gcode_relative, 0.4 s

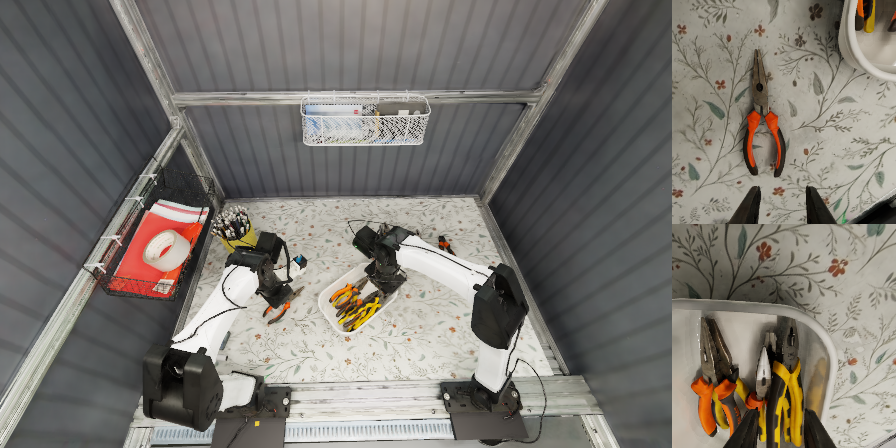R 277 -64 110, 3 -4 -100, -77 -64 0, 28. L 246 235 134, 13 -11 -98, -72 -70 -2, 27. Camera -89 76 884, 62 -1 -78, -2 -100 -1

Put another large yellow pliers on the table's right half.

T1 G91 G1 X-0.3 Y0.0 Z0.1 A0.1 B0.2 C-0.1 S28.4
T2 G91 G1 X0.2 Y-0.1 Z-0.3 A0.0 B0.0 C0.0 S27.4
